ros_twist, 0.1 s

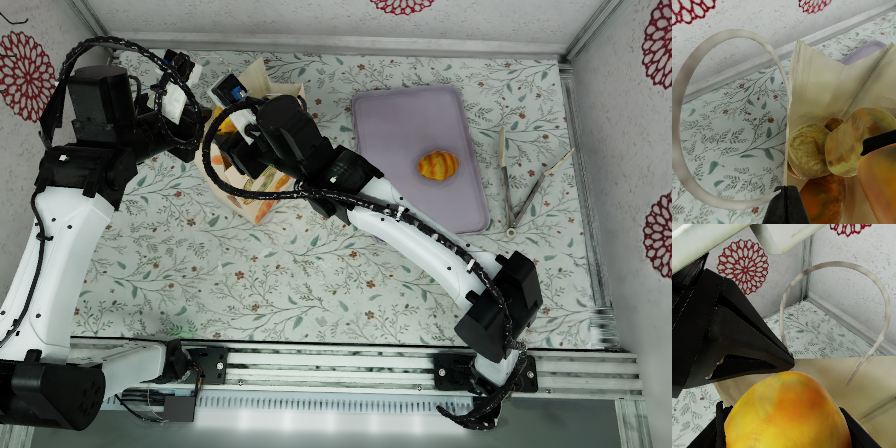R 373 169 286, 52 76 -39, 82 -58 -3, 59. L 401 221 275, 69 -41 -60, -52 -85 -2, 2. Camera 35 1 874, 29 0 -96, 2 -100 1

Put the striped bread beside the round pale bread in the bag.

right_twist: {linear: {x: 0.000, y: 0.000, z: -0.028}, angular: {x: 0.00, y: -0.01, z: 0.02}}
right_gripper: {position: 0.054}
left_twist: {linear: {x: 0.000, y: 0.000, z: 0.000}, angular: {x: 0.00, y: 0.00, z: 0.00}}
left_gripper: {position: 0.000}
